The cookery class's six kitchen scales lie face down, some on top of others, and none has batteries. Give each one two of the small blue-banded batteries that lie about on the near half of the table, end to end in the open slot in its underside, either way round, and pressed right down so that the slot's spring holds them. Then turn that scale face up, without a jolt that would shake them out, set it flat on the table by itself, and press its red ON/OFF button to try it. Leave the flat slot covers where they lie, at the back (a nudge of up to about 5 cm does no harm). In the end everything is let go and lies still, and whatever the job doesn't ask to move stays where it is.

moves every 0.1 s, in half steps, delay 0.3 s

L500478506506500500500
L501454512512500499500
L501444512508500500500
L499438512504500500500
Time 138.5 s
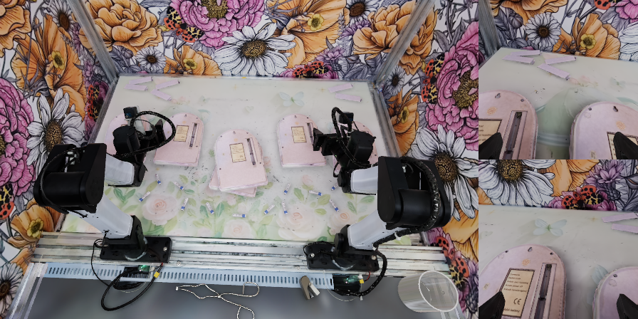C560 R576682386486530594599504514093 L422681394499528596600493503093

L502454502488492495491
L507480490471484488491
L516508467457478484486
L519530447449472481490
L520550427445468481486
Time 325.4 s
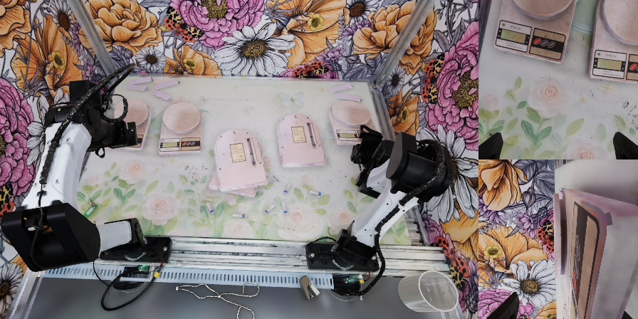C560 R606691387504527596499596473069 L412663362494591540599500515092

R487558481476498505510
R487558481476498505505
R487558481476498505500
R487556481476498507500
R489550483480500507500
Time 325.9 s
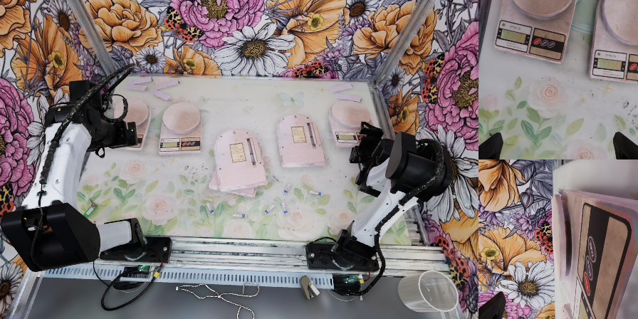C560 R606691388505529596499596471092 L412663362494591540599500515092

R493542484484500507500
R495532486488500505500
R495526488490500505500
R498518492494500502500
R500510496
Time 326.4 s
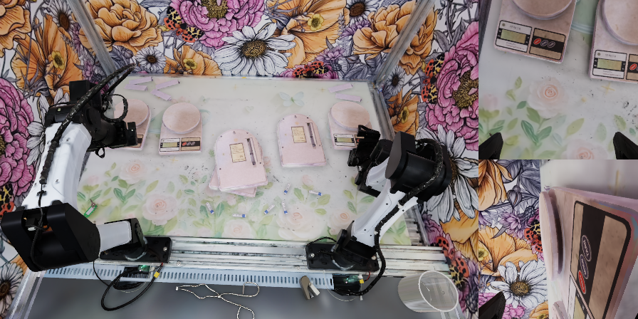C560 R605696387504535594498594465092 L412663362494591540599500515092

R500504500
R500504500
R500504500
R500504500
R500504498
R500504498
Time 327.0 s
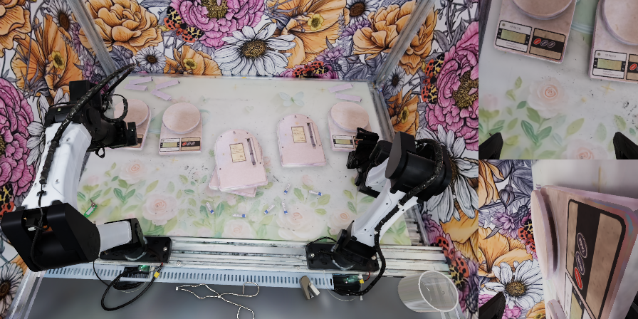C560 R605698386503538593498593462092 L412663362494591540599500515092

R500504498
R500504498
R500504498
R500504498
R500504498
R500504498
R500504498
R500504498
R500504498
R498504498
R498504494
R499502488
R499506478
R496508470
R496512462494500502500
R496516458490500505500
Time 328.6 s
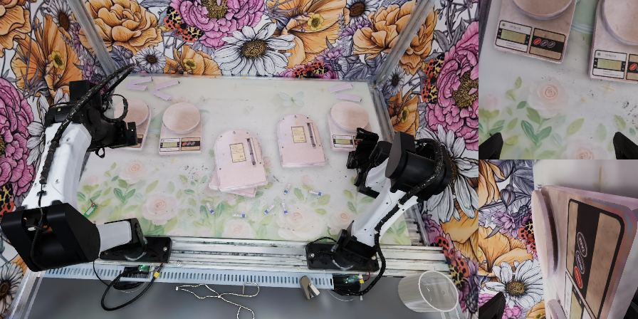C560 R605698385504537593498593463092 L412663362494591540599500515092

R491528452480500509500
R487538449473500512500
R490516461472498508500
R494494472472498504500
R495492480472488494490
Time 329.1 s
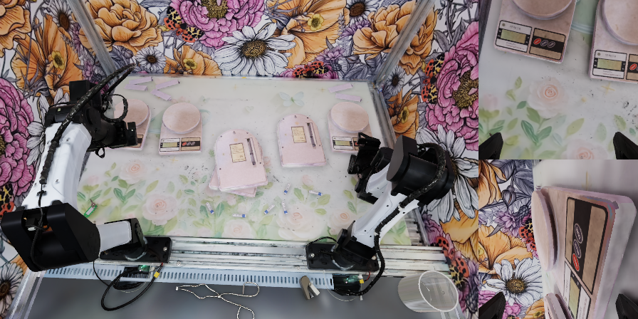C560 R605698380504537593498593463092 L412663362494591540599500515092

R499488490473478481490
R502484498474468473483
R498478500476462471488
R494468504478458469482
R494460506478456469488
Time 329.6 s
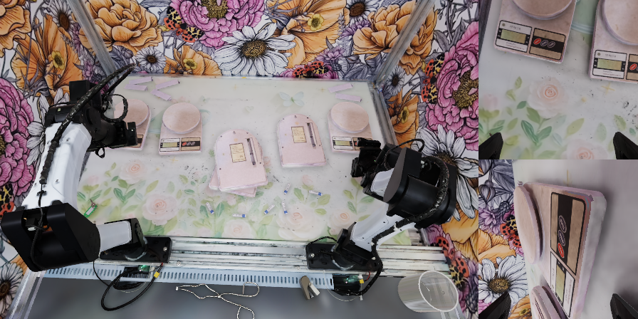C560 R604698376501552585503585448080 L412663362494591540599500515092

R494460508478456469483
R497460510478456469488
R497464512478456469483
R499470514478456469488
R499482514476456471483
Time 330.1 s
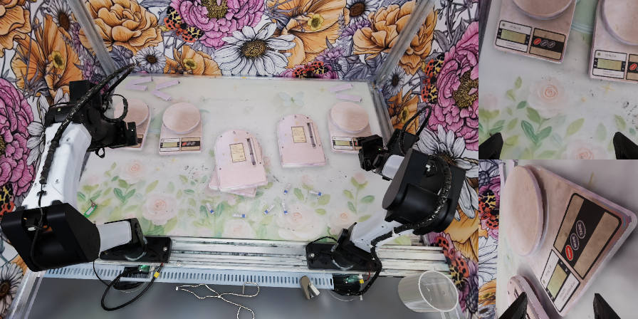C560 R605695378493566575531573439052 L412663362494591540599500515092

R497490514474456471488
R499494516474456469483
R501492518474458467488
R503496516476458467486
R505498516476458467491
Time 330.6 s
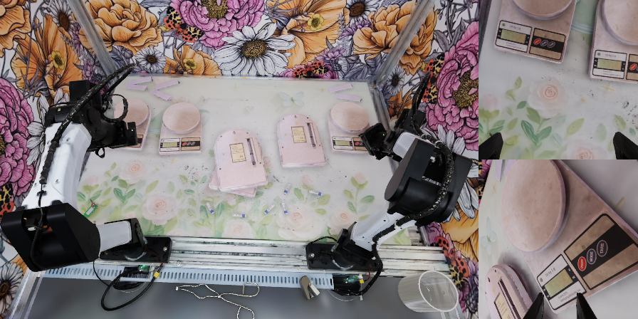C560 R607691382487577563558557442024 L412663362494591540599500515092

R505504512476458467489
R505508510476460467495
R502510502478462469500
R502510498480466473500
R502506496483470475500
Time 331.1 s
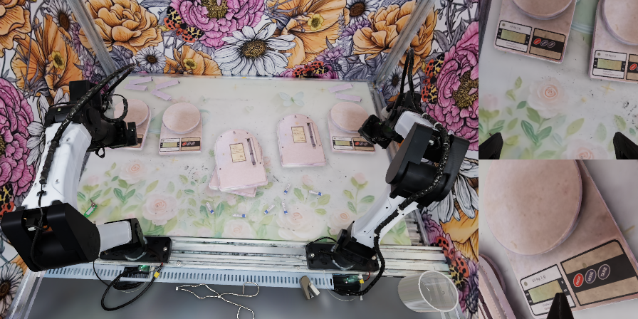C560 R609693387488588547580536453000 L412663362494591540599500515092

R502504498485470475500
R502500500484468473500
R502496502487472477500
R504492504485470475500
R504492502482468473500
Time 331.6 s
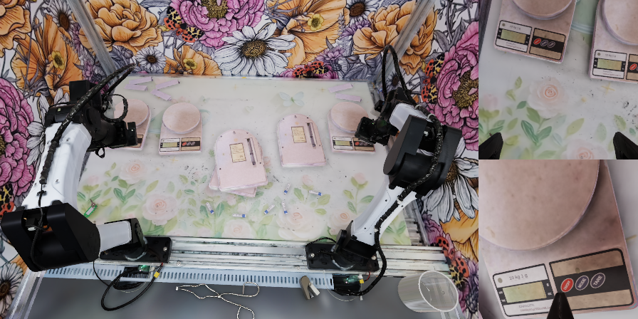C560 R609698386494595532594516469000 L412663362494591540599500515092

R502488502487476479500
R502488500493484486500
R502486498498494494500
R502484502
R502484502
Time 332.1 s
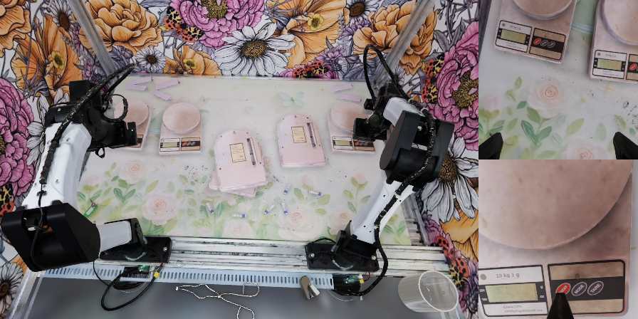C560 R609699386501597523599503484000 L412663362494591540599500515092

R502484504
R500484504
R502484506
R500488504
R500490502
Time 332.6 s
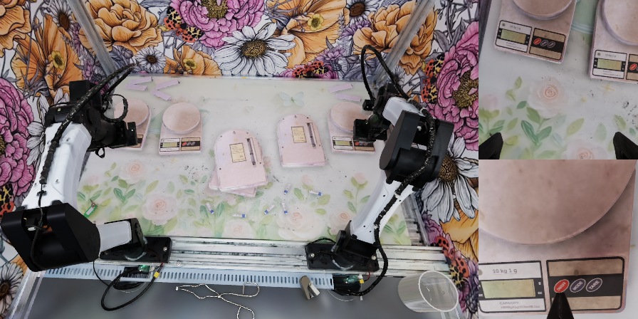C560 R609699386502598522599501486000 L412663362494591540599500515092

R500492502
R500492502
R500494502
R500494502
R500494502
R500494502
R500494502
R500494502
R500494502
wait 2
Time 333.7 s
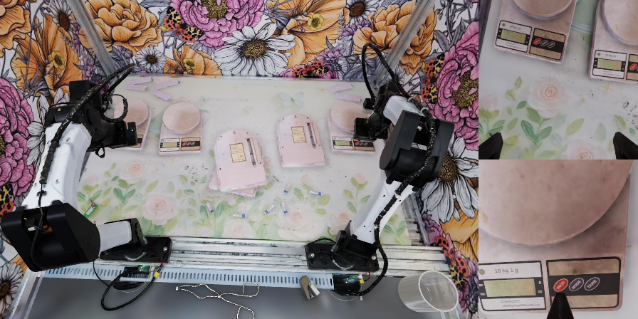C560 R609698386502598522599501486000 L412663362494591540599500515092

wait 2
R500510502
R500520502
R500528502
R498536500
R498536494
R496540492
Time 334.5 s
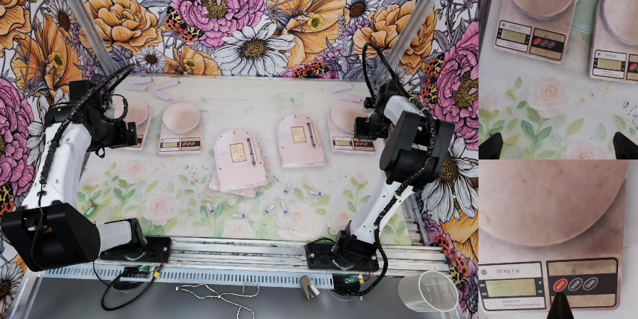C560 R609697387503597524599500486000 L412663362494591540599500515092

R496542492494500500500
R496544492492500502500
R496544492492500502500
R495548488490500503500
R493552484488500503500
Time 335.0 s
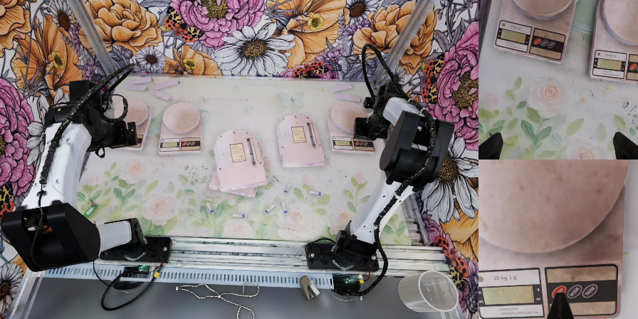C560 R610699388504597525599500486000 L412663362494591540599500515093

R493554482488500505500
R493552482488500505500
R493548484488500503500
R495544484490500503500
R495544486490500503500
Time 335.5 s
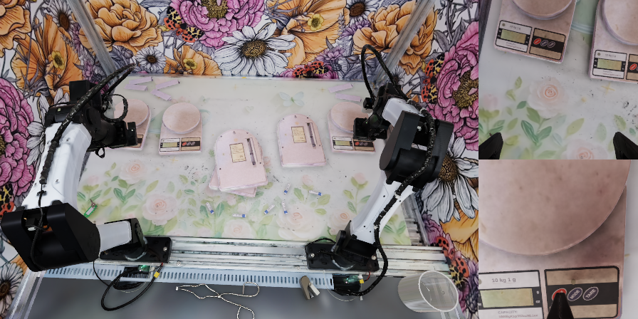C560 R610700388504597525599500486000 L412663362494591540599500515093

R495538486490500503500
R496522492494500502500
R498512496
R498512496
R500490498
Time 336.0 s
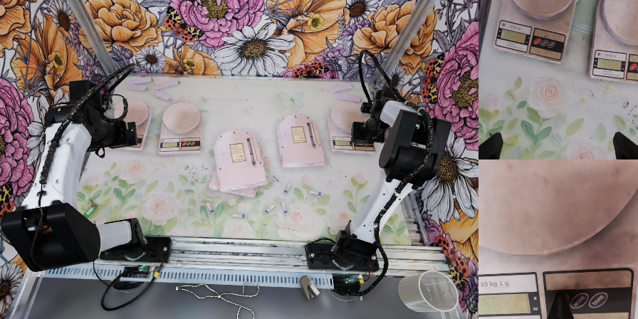C560 R609703386503597523599500486000 L412663362494591540599500515093

R502466502500500500500
R502442502
R502422502
R498422498500484498514
R493428490498468498507
R474434469498454496506
R459434452498448496500
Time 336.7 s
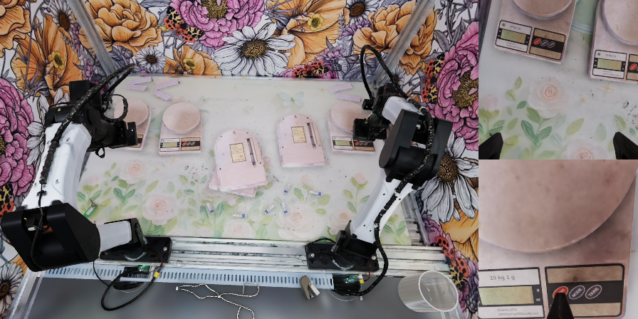C560 R609699387502598521599501487001 L412663362494591540599500515093

R442436439500446498506
R432446430500448500505
R436460435500454500500
R436470435500456502505
R434474436500456502505
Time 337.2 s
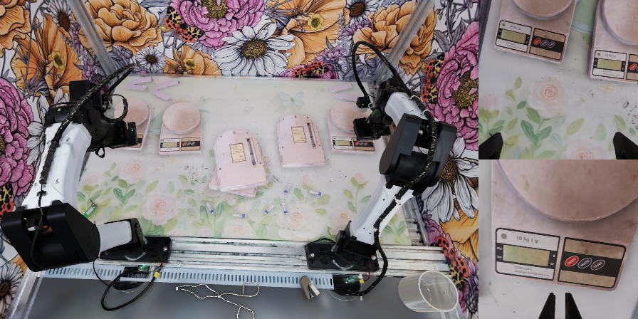C560 R605692381500598518599498511010 L412663362494591540599500515093

R439476441500460502500
R436476439500460502505
R436480437502460502505
R440482439500462502500
R438484437500462502505
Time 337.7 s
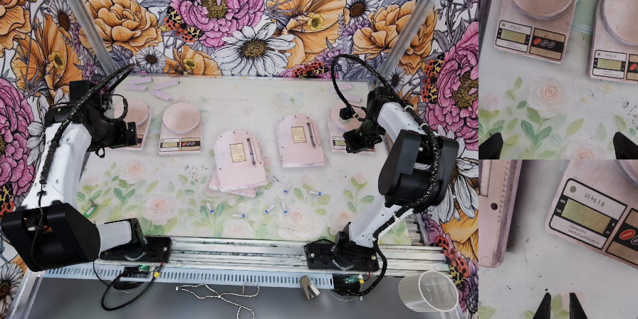C560 R592690368497599514593497538018 L412663362494591540599500515093

R438486437500460502505
R442492437498462502500
R440494437498462502505
R440496435498462502505
R444498437498464502500
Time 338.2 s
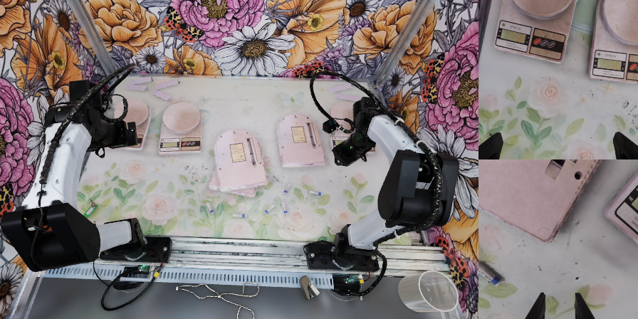C560 R582690357495599511582497557025 L412663362494591540599500515093

R446504437498464502500
R451508443498466502500
R453512445498468502500
R468504464500476504500
R479508479502476504500
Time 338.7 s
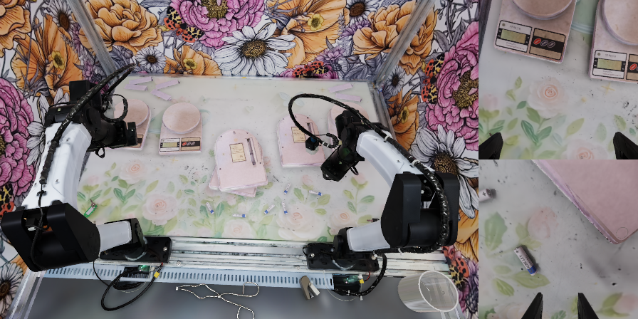C560 R571693346494600507567499574029 L412663362494591540599500515093

R485514489502476504500
R485518489502474504500
R487516491502476504500
R488514493500480504500
R488508495500484504500
